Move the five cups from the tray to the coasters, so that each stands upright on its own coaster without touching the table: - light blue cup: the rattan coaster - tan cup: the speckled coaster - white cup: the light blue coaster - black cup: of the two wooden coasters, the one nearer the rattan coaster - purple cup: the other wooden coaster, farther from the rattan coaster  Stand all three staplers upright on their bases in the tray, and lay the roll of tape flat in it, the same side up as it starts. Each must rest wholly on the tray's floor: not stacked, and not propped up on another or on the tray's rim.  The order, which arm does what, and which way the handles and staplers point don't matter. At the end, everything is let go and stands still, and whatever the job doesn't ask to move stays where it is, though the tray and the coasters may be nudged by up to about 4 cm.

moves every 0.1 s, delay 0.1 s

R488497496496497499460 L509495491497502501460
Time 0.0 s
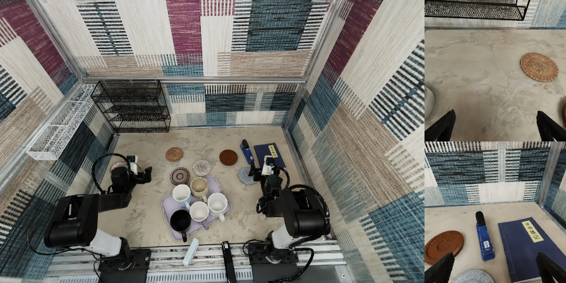C551 R560694373503514599600503496094 L405707375508546589600495494093

R476493493492494498460 L518489483495504501460
R462489489487491495469 L532480470490508502470
R458489488482490493489 L540476460485510504490
R455500486474489489494 L544480451478512506494
R455512482468489486500 L544484447474513508500
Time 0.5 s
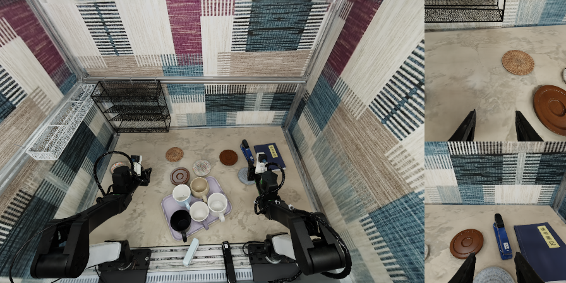C551 R549686371493518598600502507045 L414699368514549586599496486045

R450521476462487481500 L542489443471513510500
R447524471460486477500 L540493438470512511500
R444525468459485472500 L531497444473508511500
R444528465459485467500 L521498452478504510500
R445535462460486463500 L504502468485499507500
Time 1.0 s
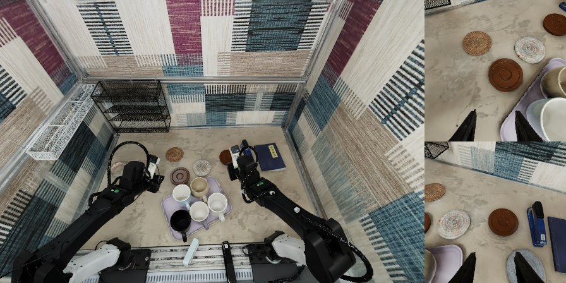C551 R518683365477556580593490534045 L437687349526571565593499463044

R448535460463487461500 L495503481491497505500
R456533462469491463500 L492503490495496503500
R463530464475493466500 L495498496498497501500
R478523470482497472500 L497495498
R488517476488499478500 L498494500
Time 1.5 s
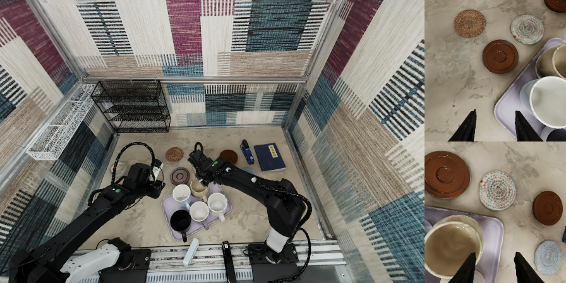C551 R489693355492588548575474560045 L438689343522580556593501463044

R503508484493502485500 L499494501
R510502491496503490500 L500494501
R512499495498503493500 L500496501
R509498497500502495500
R507499498500502495500
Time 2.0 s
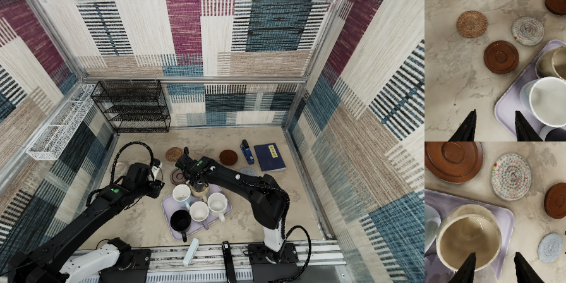C551 R486697351503592540571470564045 L438687343521579557594500465044

R507499499500502496500
R505499499500501497500
R503500499
hold
hold
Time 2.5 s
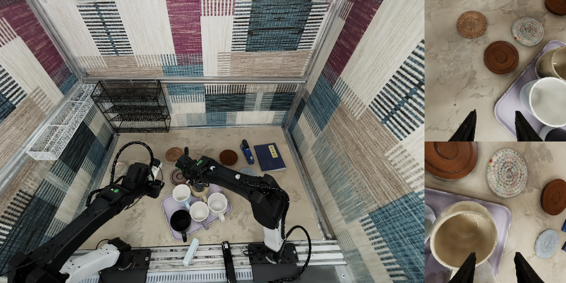C551 R488696351506591540571468562045 L438687343521579557594500465044

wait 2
R500513505
R502525511
R504535515
R505541516
R505532516
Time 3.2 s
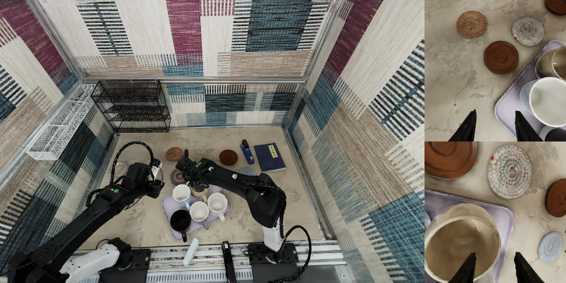C551 R488702352507591540571467562045 L438687343521579557594500465044

R502522513
R499512508
R500508505
R502508502
R504509501
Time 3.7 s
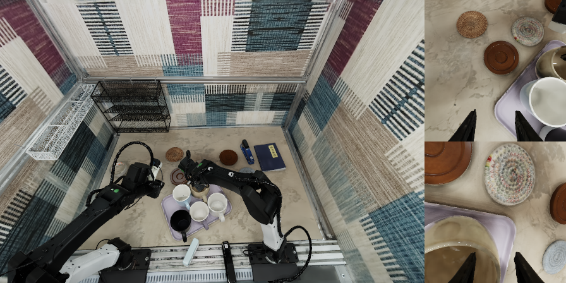C551 R488708356507591541571467562045 L438687343521579557594500465044

R505509500
R505509500
R504507500
R501504499
hold
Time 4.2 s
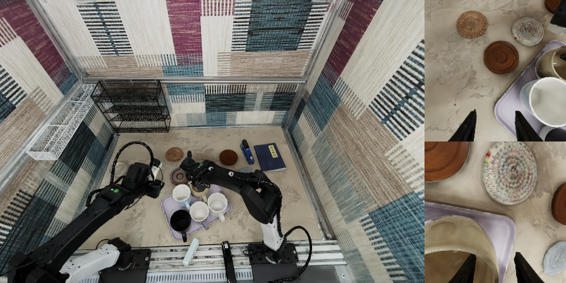C551 R489710356507591541571467562045 L438687343521579557594500465044

hold
hold
hold
hold
R500499500500500499460
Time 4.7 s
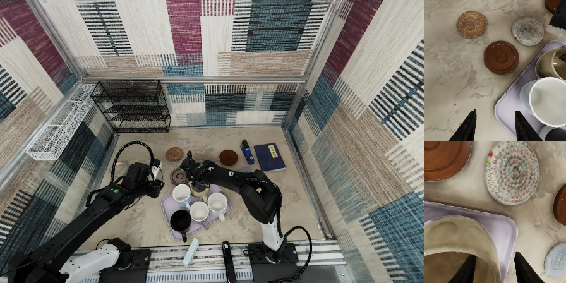C551 R489710356506591540571468563045 L438687343521579557594500465044

R500499500500500499460
R500499500500500500477
R501499500500500499493
R501499500500500499493
R501499500500500499493
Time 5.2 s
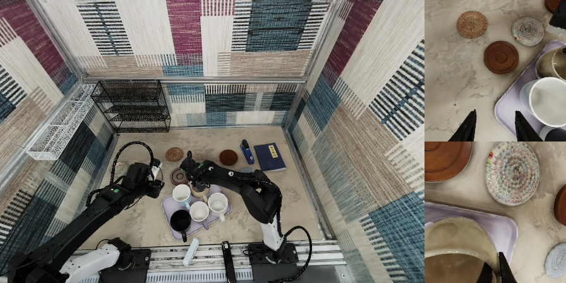C551 R488710356506591540571468563008 L438687343521579557594500465044

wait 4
R497482506503501502493
R494465510505501504493
R492456525506497505493
R489451539506493505493
R485457562505475504493
R481466575503459502493
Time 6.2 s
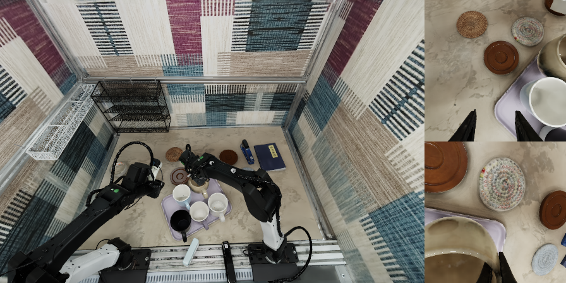C551 R487701363504591542568467566008 L438687343521579557594500465044

R479479581503454501493
R477485580505454502493
R474493563507466504493
R473499546509478507493
R479503522506487506493
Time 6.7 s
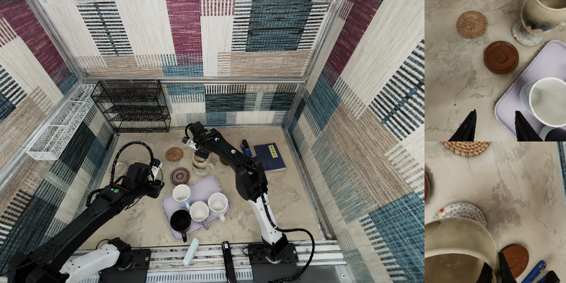C551 R486700393490591541539465585008 L438687343521579557594500465044

R480502508505491506493
R488503501502495504493
R495509496499498502493
R494504497
R492499499501499504493
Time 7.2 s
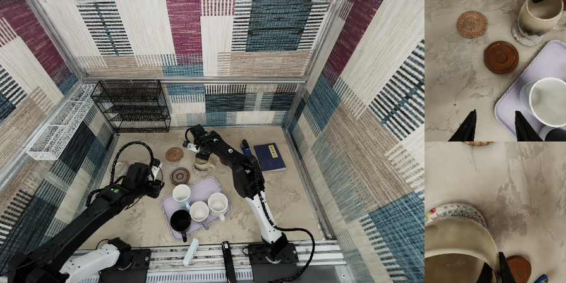C551 R485709396490592538530467590008 L438687343521579557594500465044

R492498500501499504493
R492498500501499504493
R492498500501499504493
R492498500501499504493
R492498500501499504493
R493498499501499503493
R494498499
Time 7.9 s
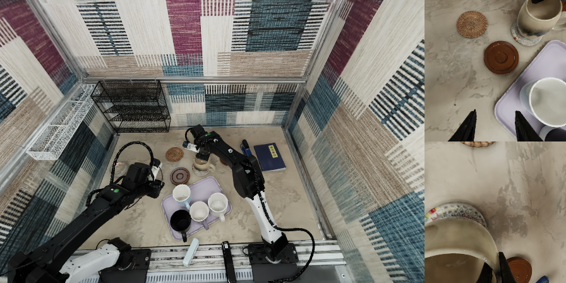C551 R485709396489592538530467589008 L438687343521579557594500465044

R496498499
R496498498
R497498498
R497498498
R498498498
R498499498500500501537 L510504497496502502500
R498501498500500501537 L519508494492505504500
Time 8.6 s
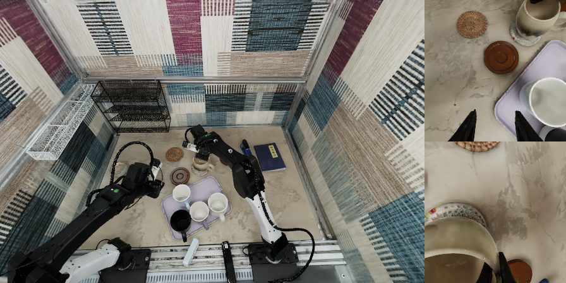C551 R484709396487591538530467589013 L438687343521579557594500465044

R500499499500500500526 L530514489486508507500
R503495503 L533518484481510509500
R508481500 L527518483482507510500
R510469496 L519516483485505509500
R515459485500503500500 L507512485490502506500
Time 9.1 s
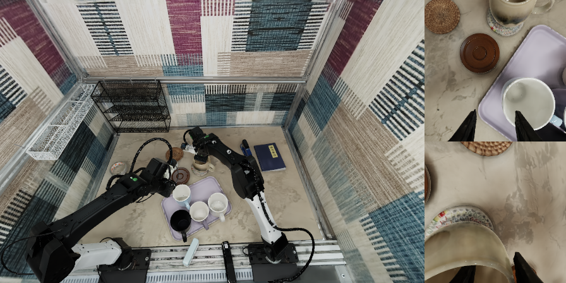C551 R482710394486592537528468591043 L451691341522588541588501453044

R519450476500504500500 L499507488494500505500
R528450456494511503500 L495504492496499503500
R536457440488518505500 L495503493497499503500
R542467428481526508500 L496503494497499503500
R544474425478531511500 L496503494497499503500
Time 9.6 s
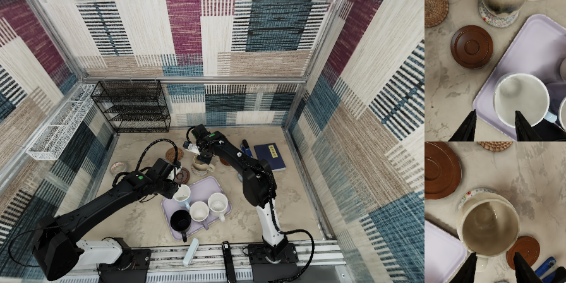C551 R487696382485593534535472590043 L453693339520591537587501451044

R538480435480528510500 L497503495498499502500
R532485446484524508500 L498502497
R521490469490516505500 L498502498
R515496485493511502500 L499502499
R511498497496507500500
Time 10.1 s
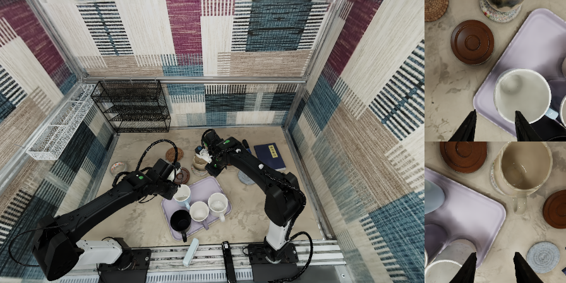C551 R498688357480596519561497579043 L452693338518592535588501452044

R510499500497505499500
R510499500498504498500
R510499500498503498500
R509499501499502498500
R507498502
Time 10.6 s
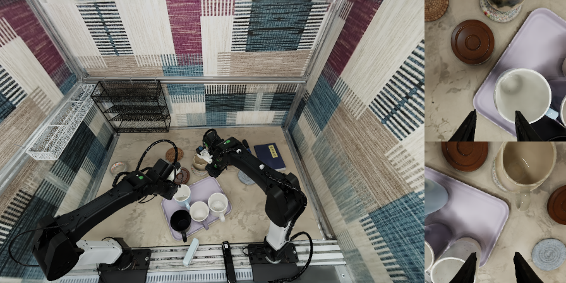C551 R499688356480596517563499578043 L452693338518592535588501452044

R504498502
R502497502
R501497502
R500497503
R500497503
R500497502
R499498502
